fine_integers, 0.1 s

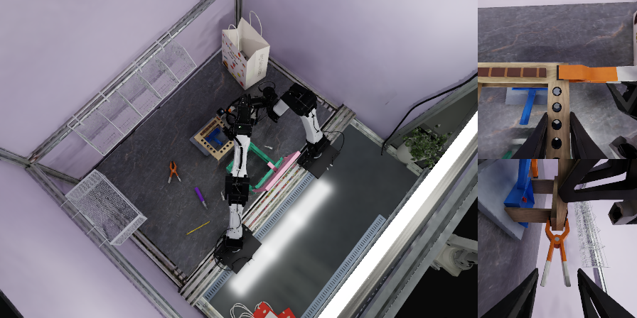R 439 -178 116, 62 78 0, -1 1 100, 54. L 382 -76 127, 57 -2 -82, -3 -100 0, 28. Camera -11 290 1498, 18 -20 -96, -74 -67 0
43938,-17804,11618,6232,18319,18263,5420,38161,-7637,12717,29916,-540,9379,2790

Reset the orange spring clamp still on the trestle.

43892,-18062,11518,6232,18319,18263,6642,38145,-7612,12719,29917,-543,9378,0
